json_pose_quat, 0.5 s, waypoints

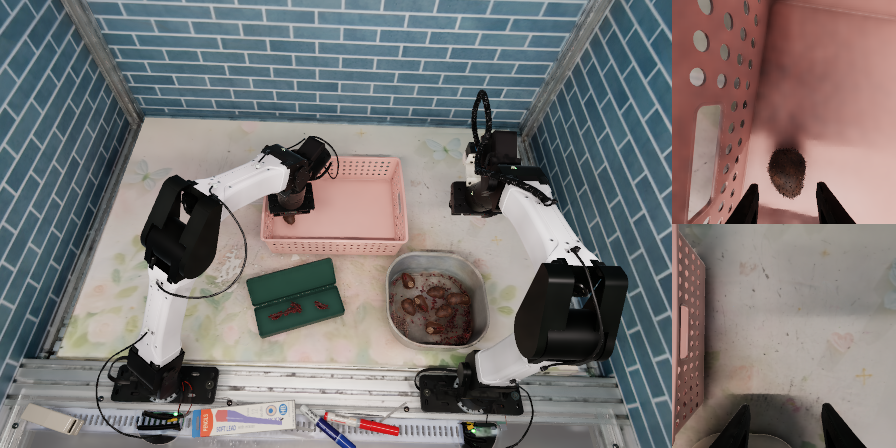R 373 -304 148, 45 2 -89, 4 -100 0, 48. L 404 91 54, 28 13 -95, 21 -98 -7, 39. Camera -143 -18 877, 53 -1 -85, 3 -100 2
{"right": {"position": [0.373, -0.304, 0.148], "rotation": [0.007, -0.973, -0.019, -0.231], "gripper": 0.048}, "left": {"position": [0.404, 0.091, 0.054], "rotation": [0.051, -0.983, -0.098, -0.148], "gripper": 0.039}}

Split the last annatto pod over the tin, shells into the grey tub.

{"right": {"position": [0.374, -0.304, 0.148], "rotation": [0.007, -0.973, -0.020, -0.231]}, "left": {"position": [0.407, 0.092, 0.034], "rotation": [0.054, -0.984, -0.093, -0.141], "gripper": 0.040}}
